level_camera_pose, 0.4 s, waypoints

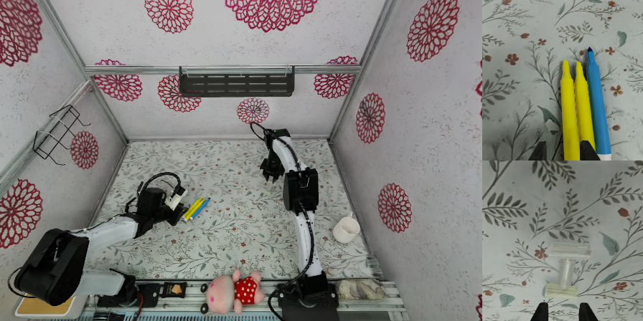R 124 811 565, -5 99 -11, 91 0 -40, 24. L -252 824 433, 44 70 56, 78 0 -62, 26. Camera 875, -1 77 64, 100 1 0
R531703391495599489591500460024 L437706358544570556578500438026

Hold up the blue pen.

R530702390493599488590500455024
